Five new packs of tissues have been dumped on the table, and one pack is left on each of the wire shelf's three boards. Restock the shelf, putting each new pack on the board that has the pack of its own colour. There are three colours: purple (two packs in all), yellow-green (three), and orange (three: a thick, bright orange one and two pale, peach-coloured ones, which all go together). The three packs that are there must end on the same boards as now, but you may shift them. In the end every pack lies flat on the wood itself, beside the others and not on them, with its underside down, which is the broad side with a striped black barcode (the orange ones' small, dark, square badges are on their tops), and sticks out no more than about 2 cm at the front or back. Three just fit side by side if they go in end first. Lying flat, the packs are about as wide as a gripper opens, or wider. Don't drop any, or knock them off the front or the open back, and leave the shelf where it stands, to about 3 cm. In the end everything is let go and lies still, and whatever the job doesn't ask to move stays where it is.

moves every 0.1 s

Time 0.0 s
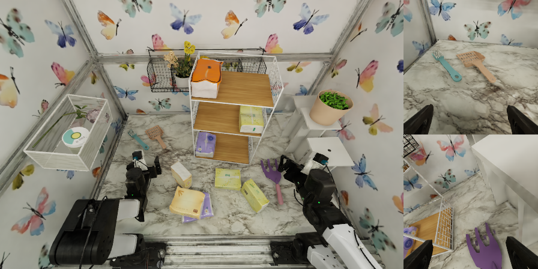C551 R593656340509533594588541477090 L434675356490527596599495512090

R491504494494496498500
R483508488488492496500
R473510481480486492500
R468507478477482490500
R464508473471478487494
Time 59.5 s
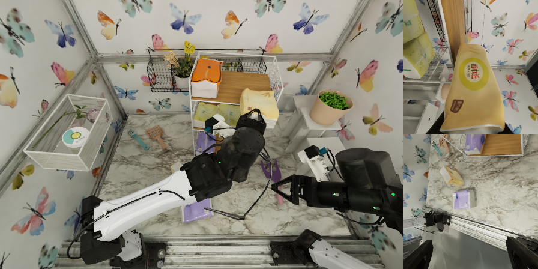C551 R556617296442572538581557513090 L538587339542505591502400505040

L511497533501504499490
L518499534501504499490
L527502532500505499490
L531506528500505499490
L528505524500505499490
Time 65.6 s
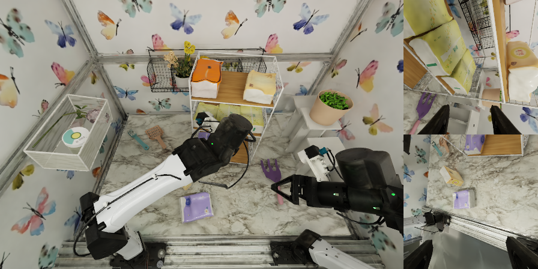C551 R556617296442572538581557513090 L527609347536542583541413526054

L429584482465504537514
L426580479462504533519
L424576475460503530512
L425574472458503526509
L427574470456503523500
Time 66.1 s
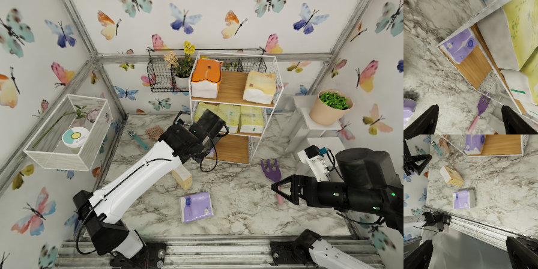C551 R556617296442572538581557513090 L502634346516581556565449556078

L432575470454502519500
L436575469453502516500
L443567468456501512500
L448558467459501509500
L465537470471501506500
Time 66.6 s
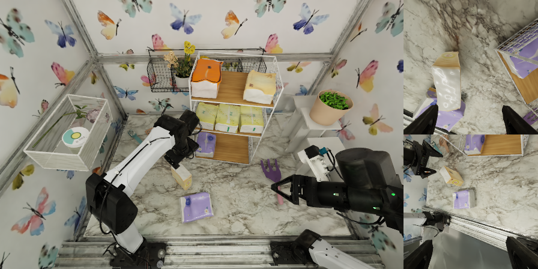C551 R556617296442572538581557513090 L480657344502599514568489572078

L480520474481502504500
L490508476488502503500
L493504479490501503500
L492504481491500503500
L492504482492500503500
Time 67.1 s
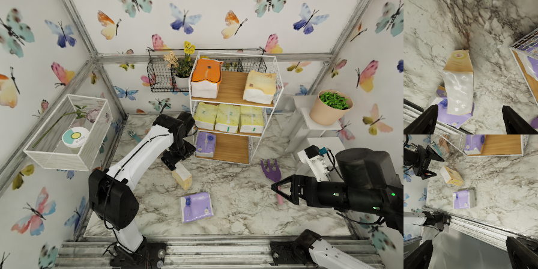C551 R556617296442572538581557513090 L477660341502600505570495572078

L493504485493500503500
L494503488495500503500
L496501493497499502500
L498501496
hold
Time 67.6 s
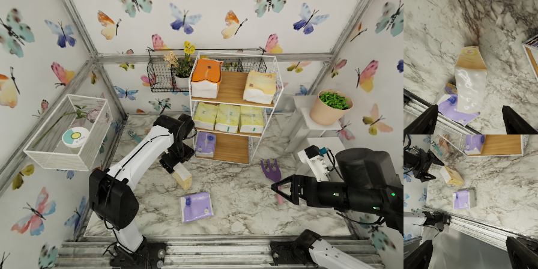C551 R556617296442572538581557513090 L476661337499600499570501572078

hold
hold
hold
hold
hold
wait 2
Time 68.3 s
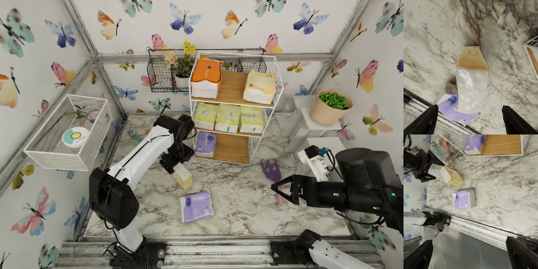C551 R556617296442572538581557513090 L476661337499600499569501572078

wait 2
L501513500501502500500
L503528498500503499500
L503538498
L504537503503502498500
L506523508505502497500
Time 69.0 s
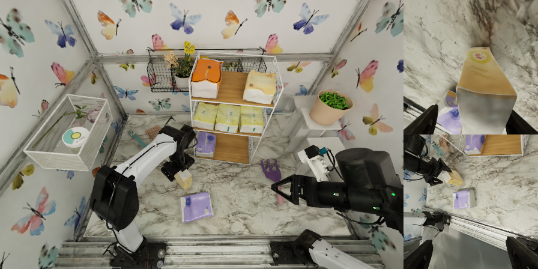C551 R556617296442572538581557513090 L475674334497600494570506571078

L506512510506502497500
L506502510506501497460
L504499507504501498460
L502497504502501498460
L501497503502501499477
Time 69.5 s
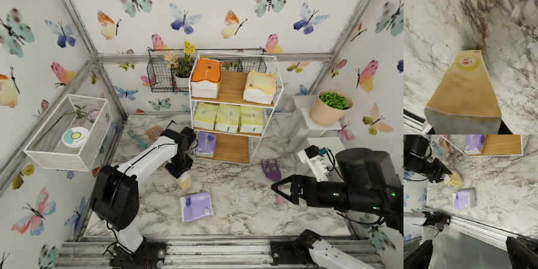C551 R556617296442572538581557513090 L476677336498600498570503571038

L501497502502501499482
L501497502502501499482
L501497502502501499482
L501480502
L501464501502503500490
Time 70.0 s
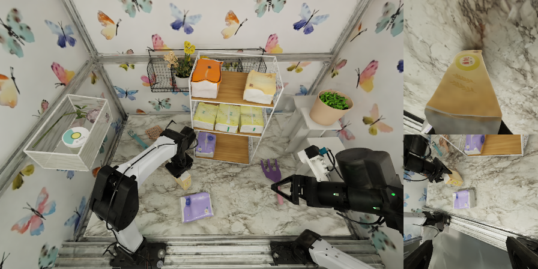C551 R556617296442572538581557513090 L476675336499600499571501571038

L506452501507513501490
L510447499511522503490
L513450494516534508490
L515453495520541511490
L516454498523545514490
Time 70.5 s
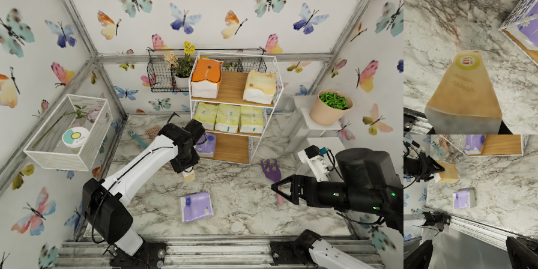C551 R556617296442572538581557513090 L484657335499598518591493542038

L517453502526546515490
L519450505529546517490
L521449506531545519490
L524445508533544520490
L526443510535542521490
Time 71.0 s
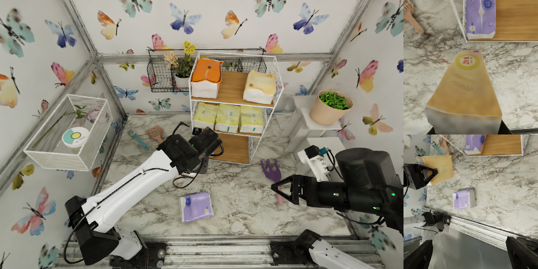C551 R556617296442572538581557513090 L493641331501588548598509482038

L527440510536540523490
L529438509538538525490
L530434509540535526490
L531431509542532527490
L531426510543528528490
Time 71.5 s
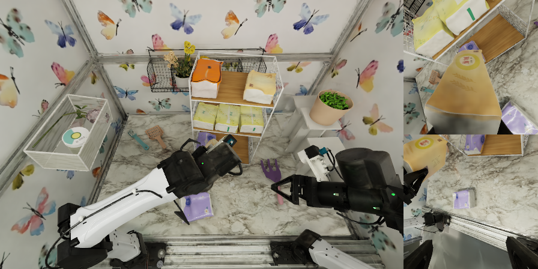C551 R556617296442572538581557513090 L506624329510564576567552447038

L532422510545525529490
L531420510545520530490
L529418510545516530490
L524421512541510528490
L520425512538505527490
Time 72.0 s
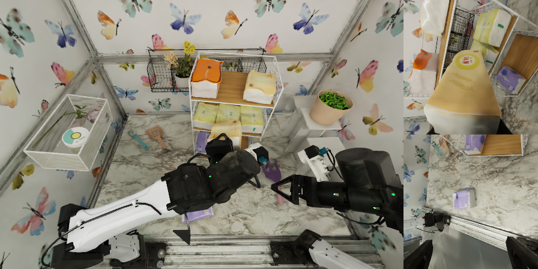C551 R556617296442572538581557513090 L518602330519528594522592468038

L516432513533501524490
L515439513529499522490
L512457510520498514490
L510473507512498507490
L506483505507498501490
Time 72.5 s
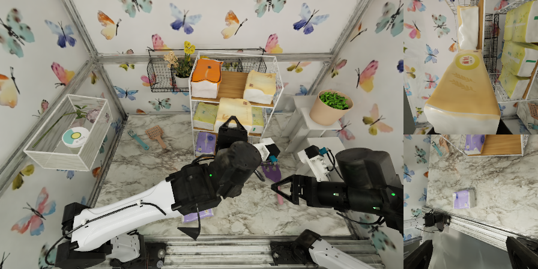C551 R556617296442572538581557513090 L521587332517507598496600493037

L505487504505498497490
L505488504503498495490
L505490504503499494490
L505492503502499494490
L502492501502500495490
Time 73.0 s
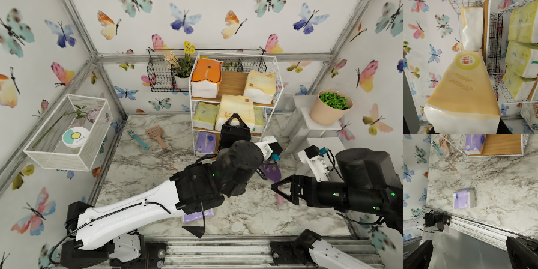C551 R556617296442572538581557513090 L523586333516505599496600496038

L500493500501500496490
L500495500
L500497500
hold
L501502500
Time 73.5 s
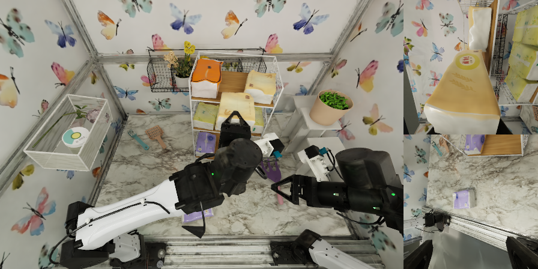C551 R556617296442572538581557513090 L523584333516503599500600497038

L501503500
L501503500
L500502500
L500502500
L500502500
L500502500
L500502500
L497503505500499501490
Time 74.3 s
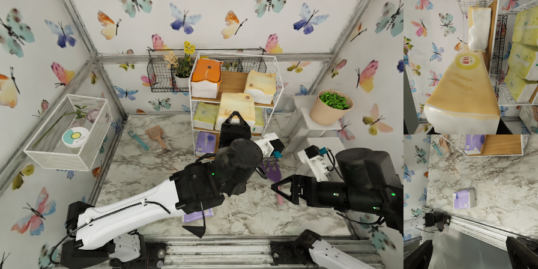C551 R556617296442572538581557513090 L523584333516503599500600497038

L494504510500498500490
L493505516500497500490
L492506521500497500490
L497506527
L504507531
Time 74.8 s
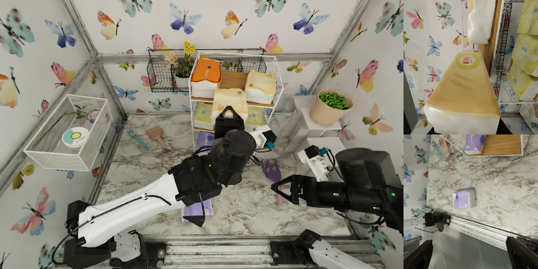C551 R556617296442572538581557513090 L519585340510503599500600497038

L510506535
L512502537
L514498535501503498490
L515497533502503498490
L513498527502503498490
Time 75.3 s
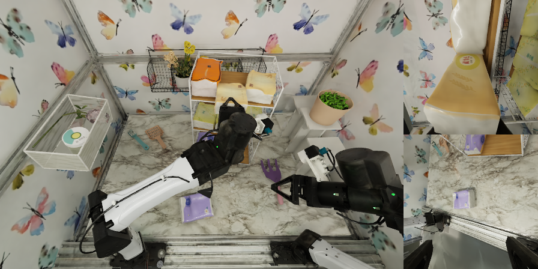C551 R556617296442572538581557513090 L523589355509505599499600495038

L510500523502503498490
L507499516502503499490
L506500512502503500490
L505499508501503501490
L505499505
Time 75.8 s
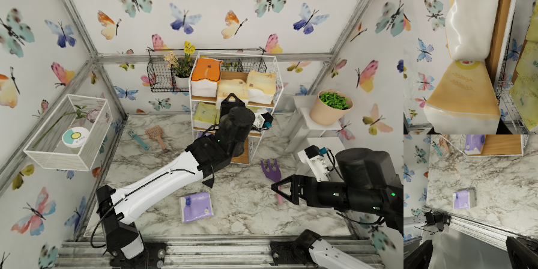C551 R556617296442572538581557513090 L524589359510504599501600496037

L504499504
L504499503
L503499503
L503499502
L503499502
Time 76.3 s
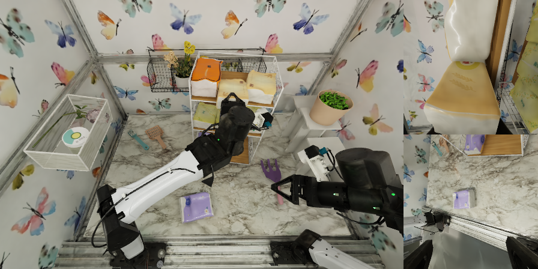C551 R556617296442572538581557513090 L524589360511504599500600496038

L502499501
L502500501
hold
hold
hold
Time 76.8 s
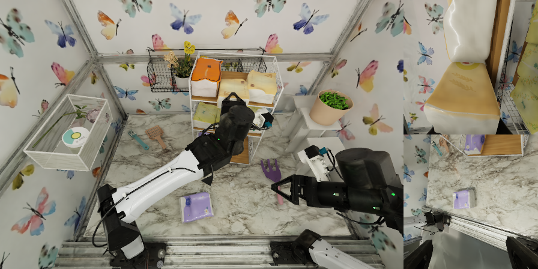C551 R556617296442572538581557513090 L525589360512504599499600496038

hold
hold
L499500500500499499540
L499500500500499499540
L499500500500499499540
L499501500500499500514
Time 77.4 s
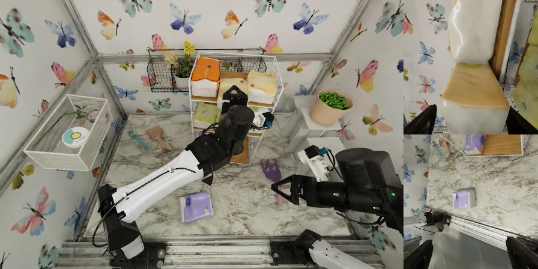C551 R556617296442572538581557513090 L525589360512503599500600497085

L499502500499500500507
L500503500
L500503500
L499503500
L497503485500493501500
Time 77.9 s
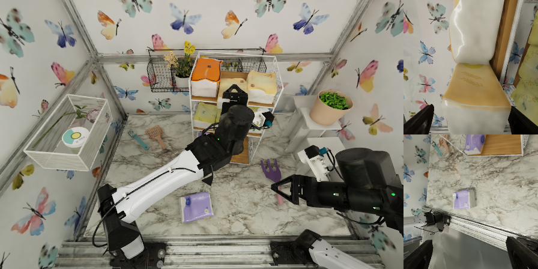C551 R556617296442572538581557513090 L525588360512503599501600497089

L495503470500486502500
L493503462501483502484
L492503461501483502484
L487504477500485502460
L486502489500489501460
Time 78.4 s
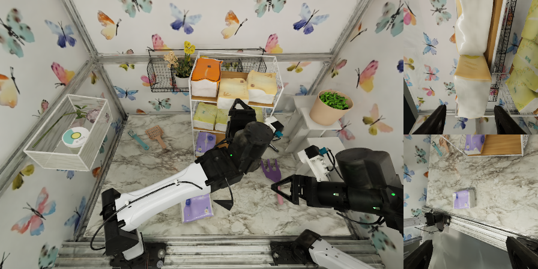C551 R556617296442572538581557513090 L526589349499501600501600499049

L488502496500492501460
L492502497500495501477
L495502497500497502489
L497502498
L498502498
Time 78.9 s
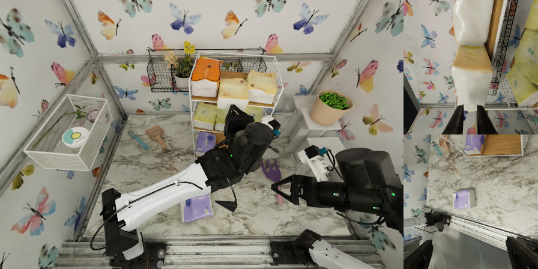C551 R556617296442572538581557513090 L523589348493501600500600499016

L498502499
hold
L501501510500503500500
L503500520500505499500
L507499531499513498500
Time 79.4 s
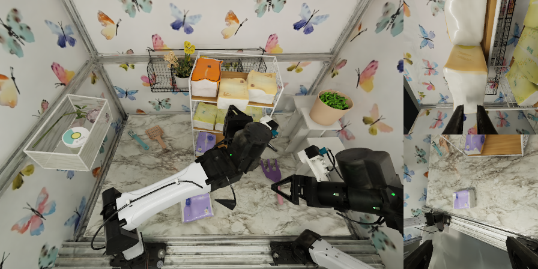C551 R556617296442572538581557513090 L523590351493502600499600498016

L511499540499519498500
L515499538499519498500
L518498531499517498500
L520496518500513498500
L518497509500510499500
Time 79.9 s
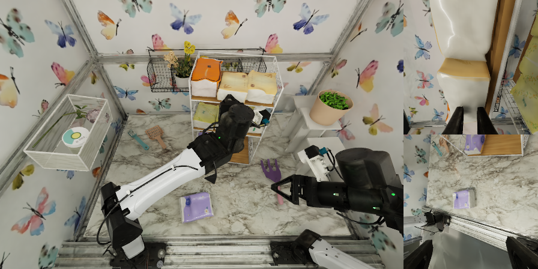C551 R556617296442572538581557513090 L523590363507504600500600496016

L514499504500507500500
L510498503500505500500
L508498503500504500500
L507498503500503499500
L505499503
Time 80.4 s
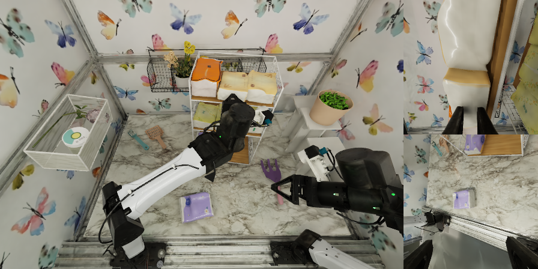C551 R556617296442572538581557513090 L526590363511503599500600497016

L503501502
L501501502
hold
hold
hold
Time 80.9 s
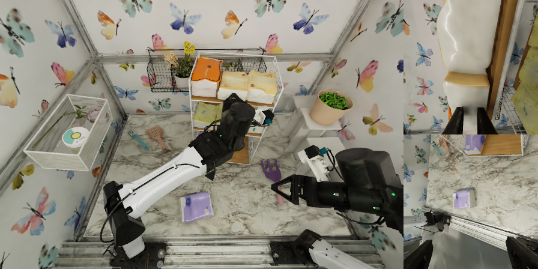C551 R556617296442572538581557513090 L526590364512504599500600496016

hold
L496500477
L492499454
L487520446492505501514
L481531445486509500514
L472549457477509500524
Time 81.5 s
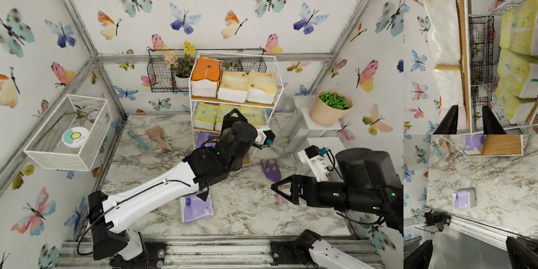C551 R556617296442572538581557513090 L525598350519513597496599487033

L472567464470509501517
L478582463464508502524
L478591461460507503516
L473592458457502502523
L468588455456499502516
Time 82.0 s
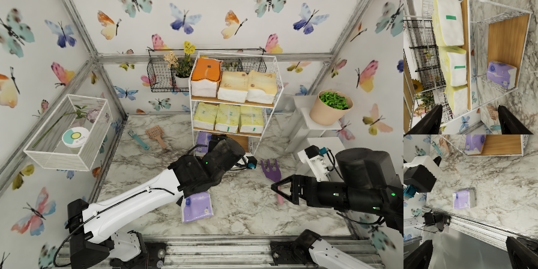C551 R556617296442572538581557513090 L518627338525554580490584447072

L464582451455494501519
L463580448455491501511
L461578446455486502508
L459576443455483504500
L460570444457480505500
